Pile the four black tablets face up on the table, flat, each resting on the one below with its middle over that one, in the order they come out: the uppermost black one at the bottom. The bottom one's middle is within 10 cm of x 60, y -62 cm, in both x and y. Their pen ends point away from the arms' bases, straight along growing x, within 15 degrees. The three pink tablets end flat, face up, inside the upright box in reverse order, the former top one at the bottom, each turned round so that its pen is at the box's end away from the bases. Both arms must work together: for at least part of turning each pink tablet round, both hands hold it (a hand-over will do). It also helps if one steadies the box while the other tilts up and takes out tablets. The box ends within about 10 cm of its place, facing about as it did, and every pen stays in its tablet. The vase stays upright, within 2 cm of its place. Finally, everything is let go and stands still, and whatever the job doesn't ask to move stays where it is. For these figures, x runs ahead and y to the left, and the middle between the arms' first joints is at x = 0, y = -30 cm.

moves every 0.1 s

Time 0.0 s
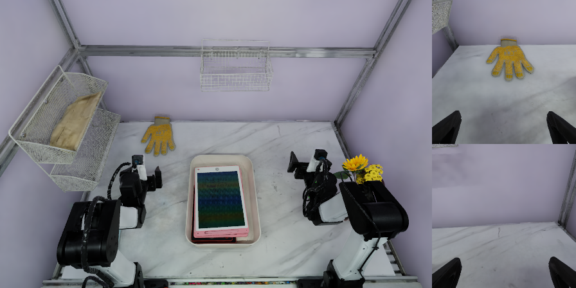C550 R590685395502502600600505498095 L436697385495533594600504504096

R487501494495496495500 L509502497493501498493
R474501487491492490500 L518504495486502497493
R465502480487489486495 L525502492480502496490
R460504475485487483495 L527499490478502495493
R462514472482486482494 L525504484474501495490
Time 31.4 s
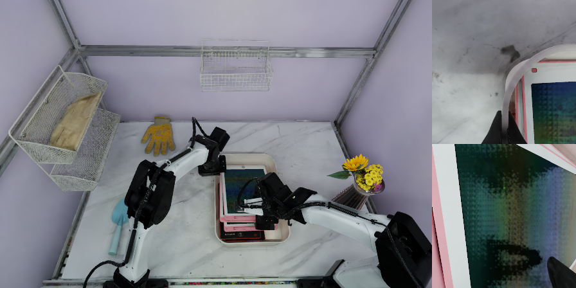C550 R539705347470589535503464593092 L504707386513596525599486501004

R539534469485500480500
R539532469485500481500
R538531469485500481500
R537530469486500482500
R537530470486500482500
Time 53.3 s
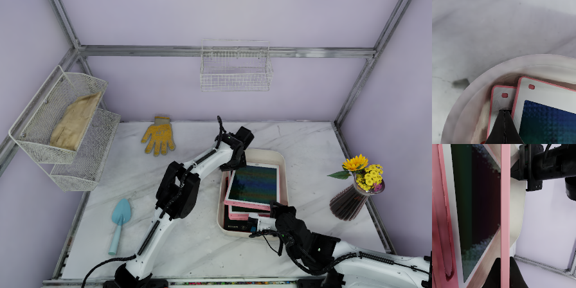C550 R552691347484541590498409541006 L522713397507594534599491507000

L502480498499501497500
L506477499500502496500
R502500501500499501496 L509480501502503495500
R503500502499497502496 L508483506504503496500
R503501502498495503496 L505485512506502495500
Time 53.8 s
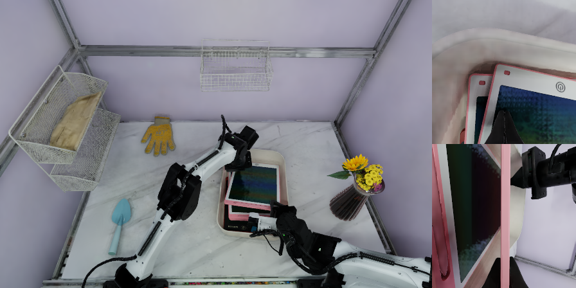C550 R552691347483541590499409542006 L528710394514594531599484502000

R503502502498494503496 L506484515507502495500
R502501501498493502496 L508485516508502494500
R501501501498493502496 L509487516508503495500
R500501500498492502496 L507492517507501496500
R499501500498492502496 L503498517506500498500
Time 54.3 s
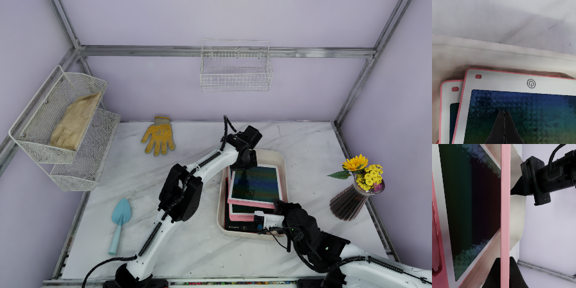C550 R555691348477542588502410544006 L536708395524591534597476496000

R499502500497491503496 L498504517505499500500
R498501500497491503496 L494507517505498501500
R497500500498491504496 L491506516505498501500
R496500499497491505495 L489509514504498502500
R495501498498492504496 L487509512503498503500
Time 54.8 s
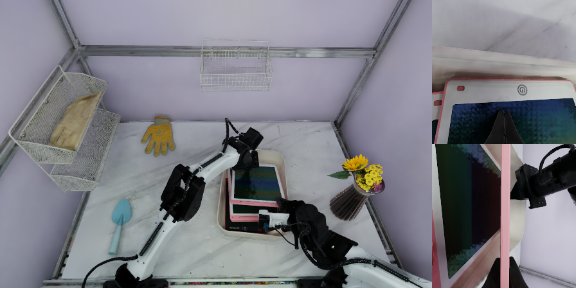C550 R557691350471543585501411545006 L539711397527589536596473495000

R493500497498494504495 L485511509502498504500
R492501496499495503495 L483513507500498505500
R493501496499496503495 L482515505499498506500
R493501496499496503495 L480517502498498507500
R493500497499496503495 L479520501497498508500
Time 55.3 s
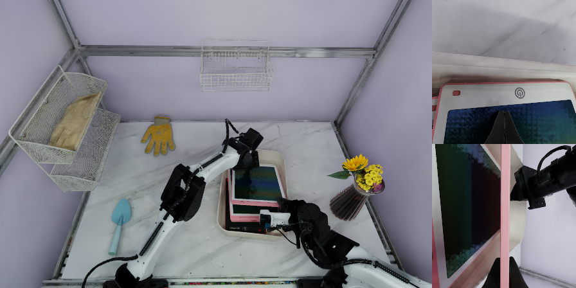C550 R558691350470543585501411546006 L539711397528588537596472494000

R493500497499496503495 L479522500496498508500
R493500497499496503495 L478522500496498508500
R493500497499496503495 L478521500496498508500
R493499498499497503495 L478521500496498508500
R493498498499497503495 L478521500497498508500
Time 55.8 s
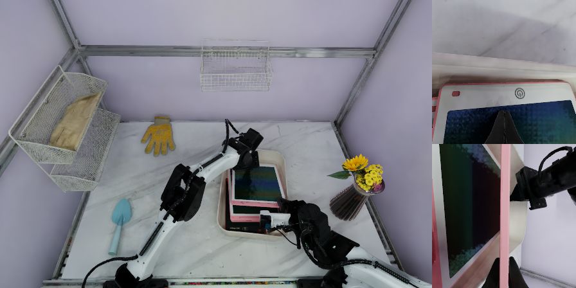C550 R558692350469544585500411546006 L539712397528588537596472494000

R494498498499497503495 L478521500497498508500
R494498498499497503495 L478521500497498508500
R495497499500498502495 L479519499496498508500
R496497500 L482517498496498507500
R497496500 L485515497496498506500
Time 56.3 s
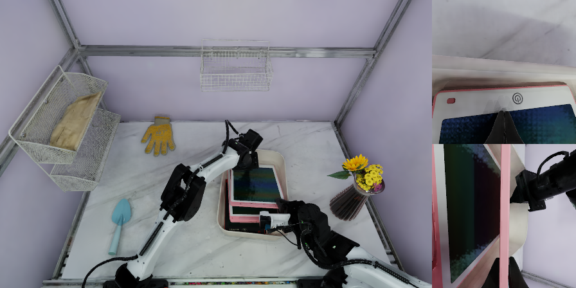C550 R557692349467544583501412547006 L539713398527588538596473494000

R497496501 L486515497496498506500
R498496501 L488514496496499505500
R498496501 L491512494496499505500
R498496501 L493512493496500504500
R499497501 L493512493496500504500
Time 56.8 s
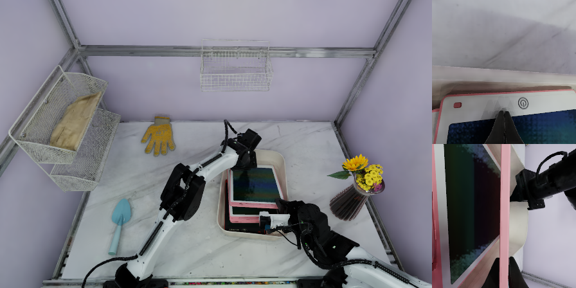C550 R557692349467544583501412547006 L537713399525589539597475495000

R499497501 L494511492496500503500
R499497501 L495511493496500503500
R499497501 L495511493495500503500
R500496502 L495510493495500503500
R500496502 L496510493496500502500
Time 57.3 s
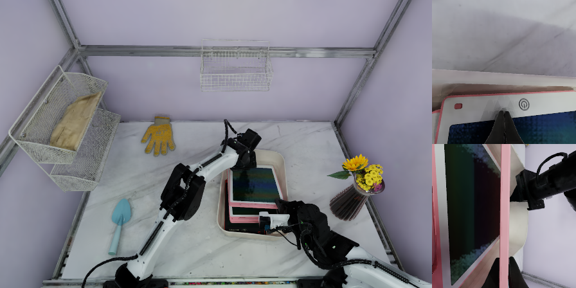C550 R556692349466544583500412547006 L536714399524589539597476495000

R500497502 L497510492496500502500
R500497502 L497510492496500502500
R500497502 L497510492496500502500
R501497501 L497510492496500502500
R501498501 L497510492496500502500
R501498501 L497510492496500502500
R501498501 L497510492496500502500
R501498501 L497510492496500502500
R501498501 L497510492496501502500
L497510492496500502500
R501502498497500499515 L497510492496500502500
R502506495495501498515 L497510492496500502500
R504506492492502498526 L497509492496500502500
R511491500498509498515 L498508492496501501500
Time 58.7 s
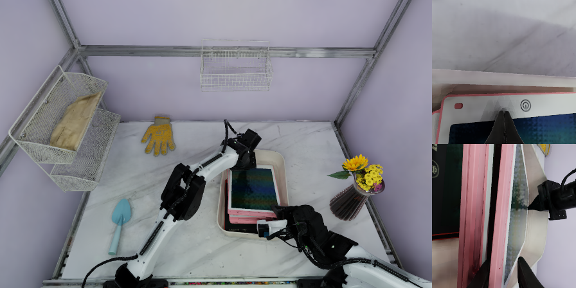C550 R553698343460556572495420560030 L536714399523589538597477496000

R514485503499511498519 L498509492496501501500
R515490501498511496511 L498510493496501501500
R517493503497512495513 L498510493496500501500
R518495503496511494508 L498511493497500501500
R519496503496512493511 L498512493497500501500
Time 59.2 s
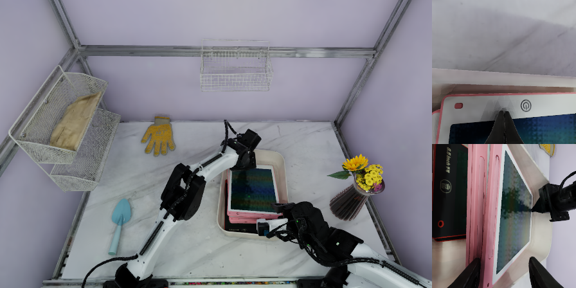C550 R552695339459563566498427568052 L536714399523589538597477495000

R519498503496511492507 L499513493496501501500
R518498502496511492508 L498512493496501501500
R518496502496511492505 L498512492496501501500
R512488507499511494505 L498512493496500501500
R508484511502511496500 L498512493496500501500
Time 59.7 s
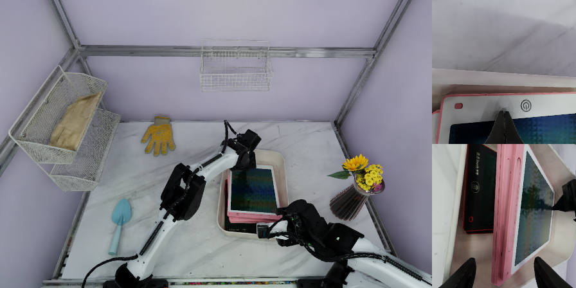C550 R552697333463576554496441581063 L536715399523589539597477495000

R504486515503510497500 L498512493496500501500
R502490518504509497500 L499512492496501501500
R503494522506509497500 L499512492496501501500
R503494525509508498500 L498512493496500501500
R504492526511508498500 L498512493496500501500
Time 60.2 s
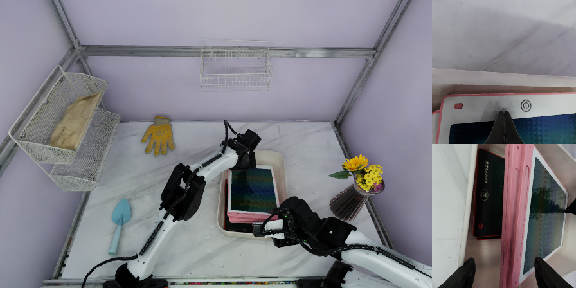C550 R549699332464581546497449586063 L536715399523589539597477495000

R506494525511508497500 L498512493496501501500
R508497524510508496500 L499512492496501501500
R510499523510508495500 L498512493496500501500
R511501523509508494500 L498512493496500501500
R513500522509508494500 L498512493496501501500
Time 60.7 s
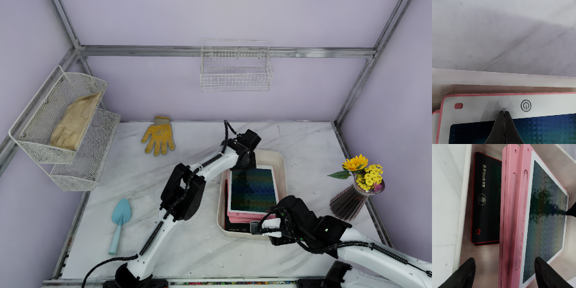C550 R547700333463581546498450586063 L536715399523589539597477495000

R514499521509507494500 L498512492496501501500
R515498519509507494500 L498512493496500501500
R515498518509507494500 L498512493496500501500
R515498518510507493500 L498512492496501501500
R515498518510507493500 L498512492496501501500
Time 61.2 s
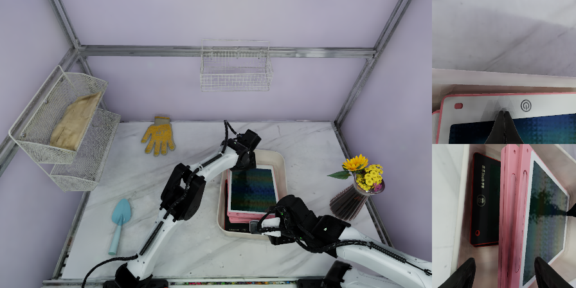C550 R547700333463581546498450587063 L536715399523589539597477495000

R514498518510507493500 L498512493496500501500
R514498517509506494500 L498512493496500501500
R511497515508505495500 L498512493496500501500
R509496513507505496500 L498512492496501501500
R505495510506504498500 L498512492496501501500
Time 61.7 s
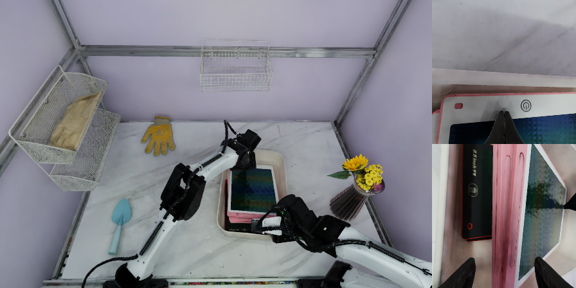C550 R550701336468580550499446584063 L536715399523589539597477495000

R503495508505503499500 L498512492496500501500
R501496505503502500500 L498512492496500501500
R500498502 L498512493496501501500
L498512493496501501500
L498512492496500501500
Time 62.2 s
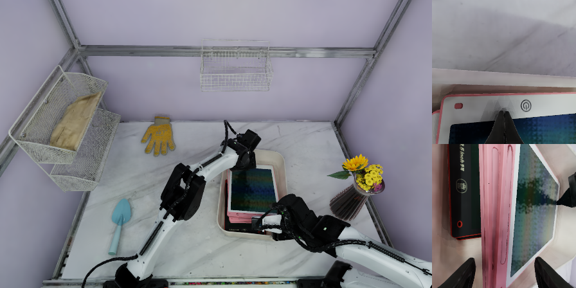C550 R551700338470579554500443582063 L536715399523589539597477495000

L498512493496500501500
L498512493496500501500
R494497507504504500500 L499512492496501501500
R489494515509508500500 L499512492496501501500
R485498519512506500500 L498512492496501501500
R484499521513504501500 L498512493496500501500
R489500522513503501500 L498512493496500501500
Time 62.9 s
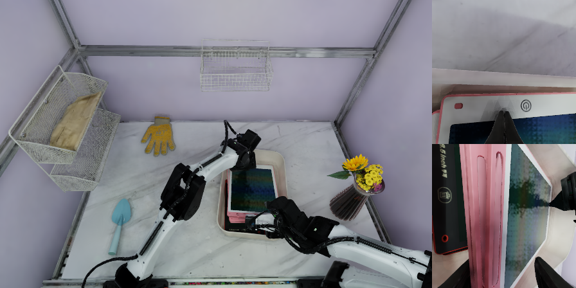C550 R547701342474574562502436577063 L536715399523589539597477495000

R493502520513502500500 L498512492496501501500
R497493518514501499500 L498512492496501501500
R498484516515501499500 L498512492496500501500
R498474515518501499493 L498512493496500501500
R498466517521501501493 L498512493496500501500
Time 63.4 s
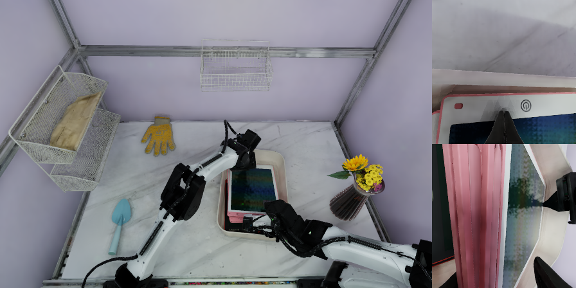C550 R547703344476568569498429570060 L536715399523589539597477495000

R497458519524502502485 L497498489496501501500
R496451522526503504489 L494485486497501500500
R496452523525503504475 L492472483
R496453523523504506480 L490459479498501499500
R495458520519504507461 L489447480
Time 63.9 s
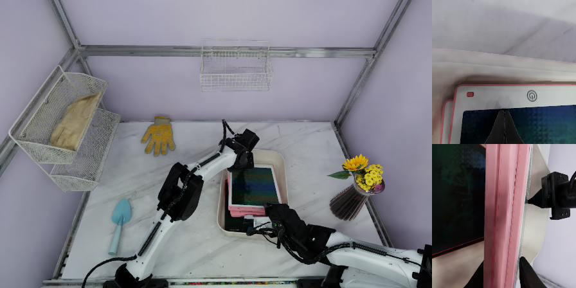C550 R547698346476559577494420560029 L533713397521590537598479497000

R494464515516503507471 L490436482501500497500
R494478508509500504479 L495435487503501495500
R496495502502499500484 L498428491506501493514
R496495502502499500484 L499418494508501490505
R496495502502499500484 L504421501510501489500
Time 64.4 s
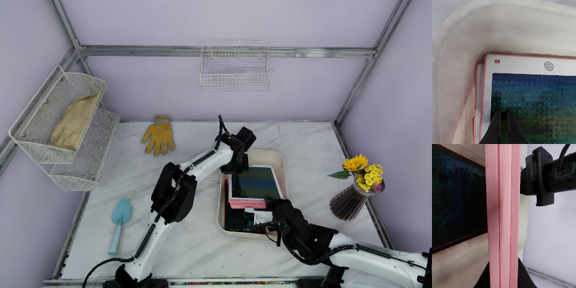C550 R547690349476548585501413549017 L524707387512596526599488499004

R496495502 L511427508513501487500
R496495502 L519431516516501485505
R496495501 L521432520518501484505
R496495501 L522432521518501483505
R497495502 L522432521518501483505
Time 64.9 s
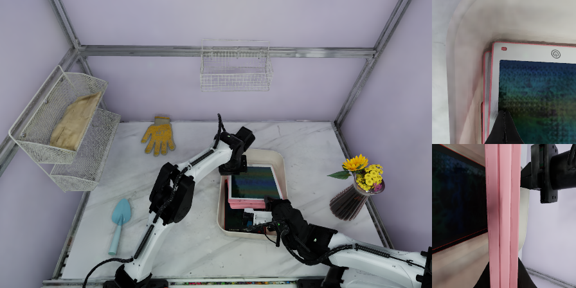C550 R547690349477547585500413549017 L522705385511597523599489499000

R497496501 L521435521518500484500
R497496501 L517434519517500485500
R497496501 L500441514514500487508
R497496501 L483452508509500490508
R497496501 L473467502505500493505
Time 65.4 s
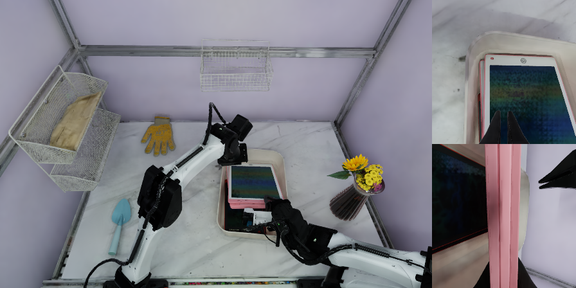C550 R547690350477547585499413549017 L523688386522592533597478496007

R499488498 L464480502503500495512
R500480494 L463489501502501495512
R502474492 L466491500502502495506
R502476492 L479490504503502495500
R502480496501501504490 L485488505504502495511
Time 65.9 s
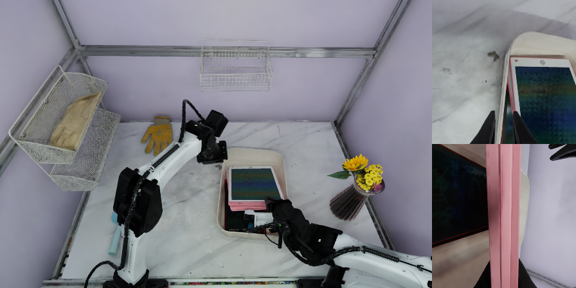C550 R547688347476550583496414550017 L506683385523592531597476499019

R501483500502502505490 L488490505504502495511
R501484502503503505490 L486492502504502496506
R501485502503503505490 L486492504504501496500
R501485502503503505490 L489491505505501496500
R500485502503503506490 L493492506505501496500
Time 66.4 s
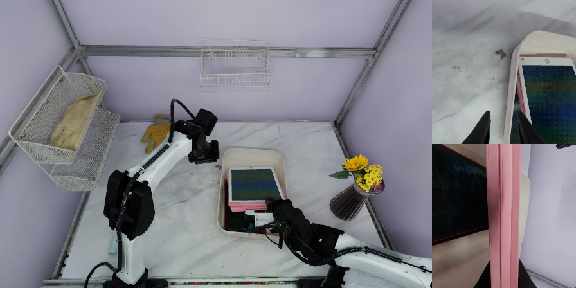C550 R547687347476551583495414551017 L500682384525592530597474498029

R500485503503503505490 L495493506504501496500
R500486504504503505490 L495493506504501496500
R499486505504502505490 L494494506504501497500
R499487505504502505490 L493494505504501497500
R499487505504502505490 L496494505504501497500
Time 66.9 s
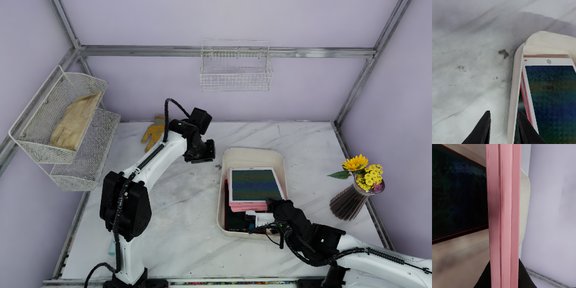C550 R547687346476551583496414552017 L496681384527592530596473497029

R499488505504502505490 L499494505504500497500
R499489505504502504490 L501495505504500498500
R499490505504502504490 L502496505504500498500
R499491505503502503490 L502496505504500498500
R499493504503502502490 L502496505504500498500
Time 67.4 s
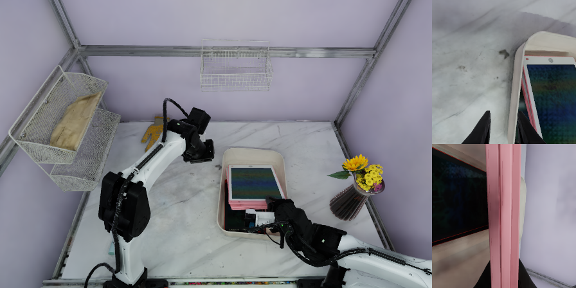C550 R547685346475549584498413550017 L496681383527591530596472497029

R499495502 L502496505504500498500
R500498501 L502496505503500498500
L501497504
L500499502
R500502499
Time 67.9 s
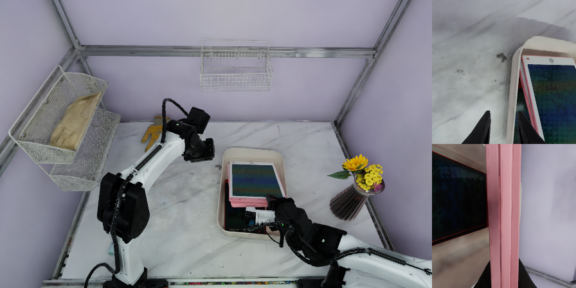C550 R547683347476546585501412548017 L496680385529590533595471496029

R499502499
R499502499
R499502499
R500502499
R500502500
R500502500
R502483498 L489486502507505500500
R504463496 L477471504513509500500
R506446494 L469459504520512500506
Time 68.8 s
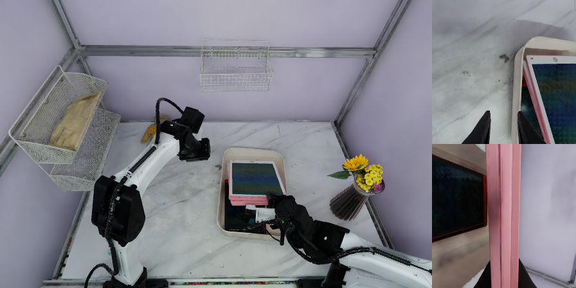C550 R547680347476547585500413548017 L493678384530589534595471492029

R508439492 L468451505524514500506
R502454494497493500490 L474455501525516501506
R496474497494487498490 L478461499524518502500
R487495500491479496490 L481467496523518503505
R479504501490473496490 L483468493524518503500
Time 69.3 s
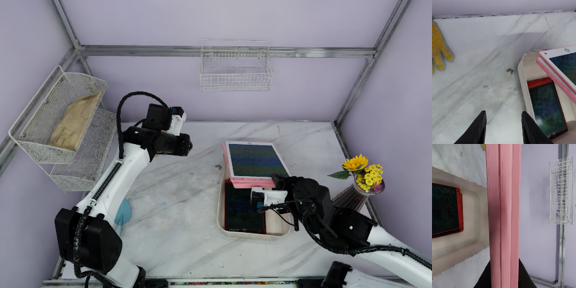C550 R546655349468541585506411545017 L479660383537576554593476470039

R470505501491468498490 L487466489524518503500
R464500499493464502490 L490464486525519503500
R461493497495463505490 L493463482524519504505
R460486497496462508490 L495465478524519505505
R466485494498469508490 L499476485517515504500
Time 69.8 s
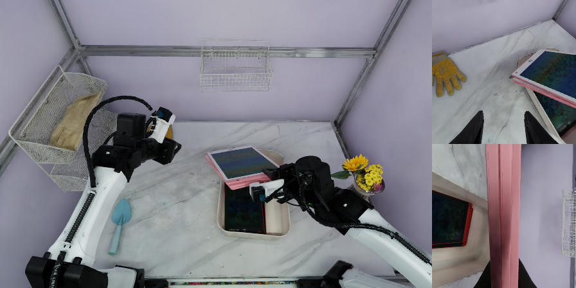C550 R540657355447551568490417555017 L471646373546559566585494447045

R468483492499469509490 L500478483516514504500
R469483491500469510490 L499479480515514505500
R471483492500470510490 L498483479513513505500
R472483492500471511490 L497481472514513505507
R472482491500470512490 L497484467513513505507
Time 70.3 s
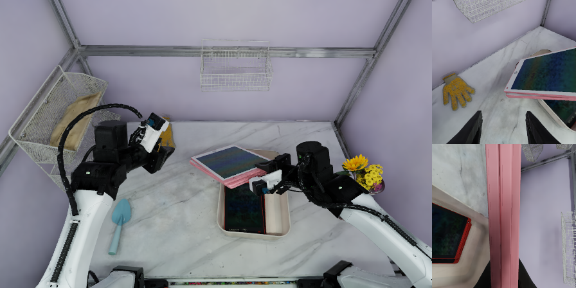C550 R535655358433550555484418555017 L468637365551549571578509438048

R472481490500469512490 L497490465512512505500
R472480490500468513490 L498493463513512505500
R473480488500466514490 L500496461514512505500
R475482485500468514490 L501500465512511504500
R475483483499465516490 L503504464514512504506
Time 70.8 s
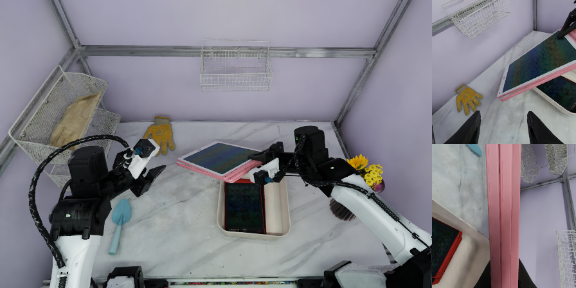C550 R529652363420545539478417551017 L464633347556536575569529434053

R475483481498462517490 L504508464517513505506
R474483481497459518490 L505515467520513506505
R475483480496458519490 L508514471523514507500
R482486473495465517490 L509515481524514508500
R489489466493472514490 L509515486525515509500
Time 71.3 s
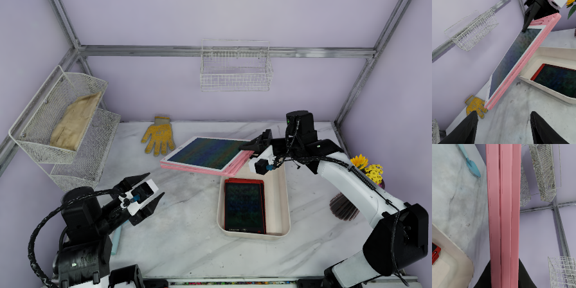C550 R522649369409536519474413541017 L464642334561523576559551438058

R495492461492477512490 L509514493525515511506
R497492463491480510490 L508512497525515512506
R498494466490482509490 L508509502525516513506
R498495467490483509490 L507508506525516514500
R498495468490483509490 L510505511524516515500
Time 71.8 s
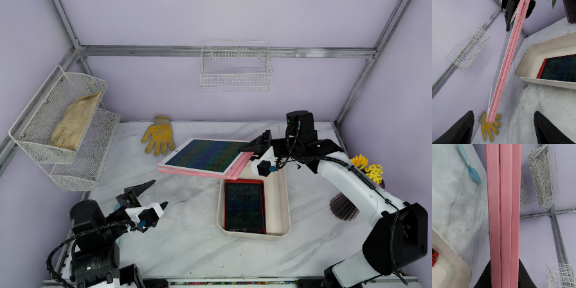C550 R522648367407533514474412539017 L466650334569513571541574447067

R497495470490484508490 L512504516524516516500
R497495472491486508490 L518502522517512511496
R496495475492487507490 L522501523511508507500
R496494479494489507490 L520498523507503504500
R497495483495491506490 L510496520505498502500
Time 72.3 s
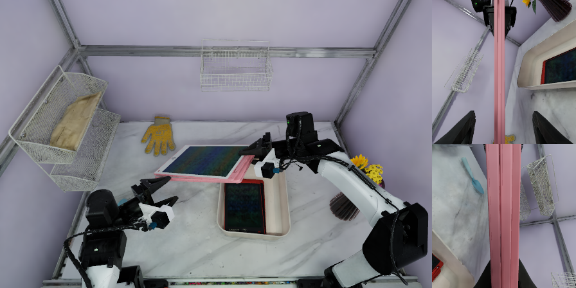C550 R522648363405531506474413542017 L474652338579510560523587456063

R498495486496492505490 L505498521503495501493
R498496489497494504490 L506500519500495499493
R499496492498496503490 L508501518498497499500
R499497495499497502490 L507503517497497498500
R500499497 L505502516497497498500
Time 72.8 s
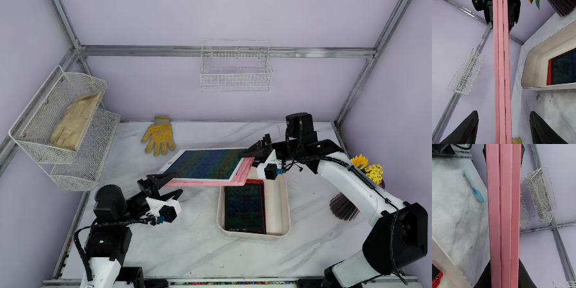C550 R521647360404527500475413543017 L477652342578509562522588458057

L505501514498497498500
L506501513498498498500
L507502512498498498500
L505502510497498498500
L503502508497498498500
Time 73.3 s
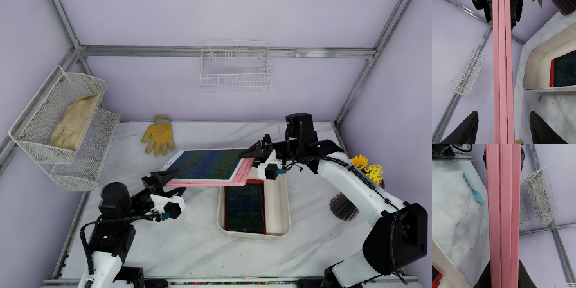C550 R521646360404527499475413543017 L479652345578508562523588459057

L501502507497498499500
L501502506497499499500
L501502506497499498500
L502502506497499498500
L501501505
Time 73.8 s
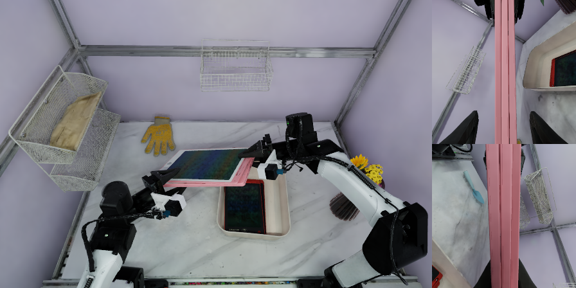C550 R521646360404527499475413543017 L480652346577509563524587458057

L501500503
hold
hold
hold
hold
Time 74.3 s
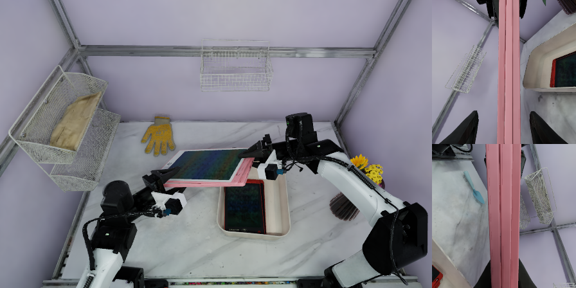C550 R521647360404527498475413543017 L480652347577509564526587457057

hold
hold
L500500499500500501460
L500500499500500501460
L500500499500500501462
L499499500501500501482
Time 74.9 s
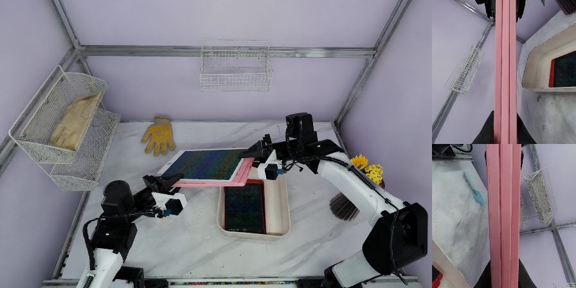C550 R521646360404527499475413543017 L480653347577509563525587457017

L499498500501500500484
L499498500501500500484
L500498500501500500484
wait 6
R500500501500500500514
R500500501500501500505
hold
R500504502499501499495 L500496500
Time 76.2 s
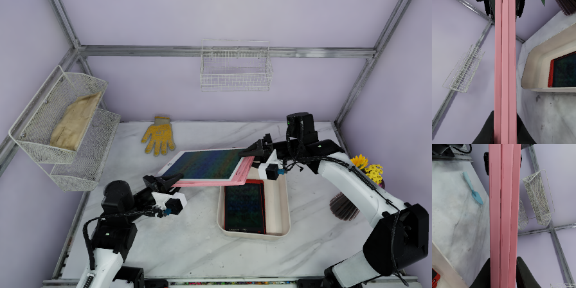C550 R521645359403526498476412542022 L480653347577510563526586456016

R500504502 L500498500
R500504502
R500504502
R500504502499501499519
R500504502499501499519
R500505501498501498511 L500497500
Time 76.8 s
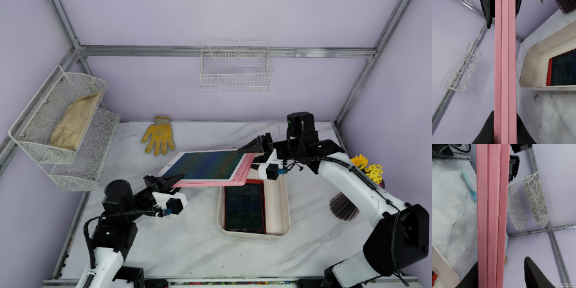C550 R521645360403525499476412540040 L480654347576512563525586455016

R500507501497501498500 L500495500
R500506501497501498500 L500495500
R500506501497501498500 L500495500
R511500496498506496500 L500496500
R523494490500511493500 L500495500
R534488486502516491506 L500495499
R540485484503519490506 L501495499
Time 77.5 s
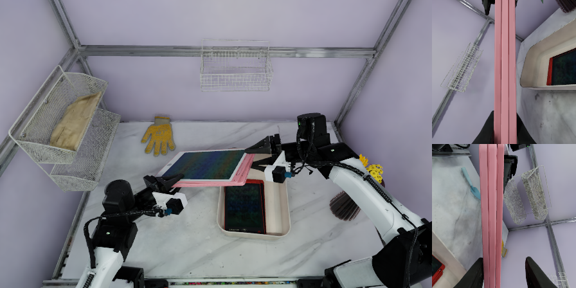C550 R527640356404528508477411540044 L480654347576511564524586455016

R529495491502515492500 L501496499
R517507499499510493500 L491507505496494500490
R506522506494506493500 L481515511493488501490
R503528510491504493500 L481514511493488501490
R502526510492504494500 L475519513491484501490
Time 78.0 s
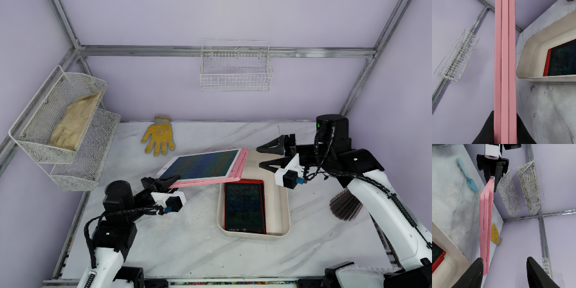C550 R533634352406529517478410537046 L476659349571517568526583452016

R502524509494503495500 L474521513490483501490
R502518507496503496500 L472522513489481501490
R501511504498502497500 L470521513487479500490
R501504502 L472518513486478500490
L473515513486477499490
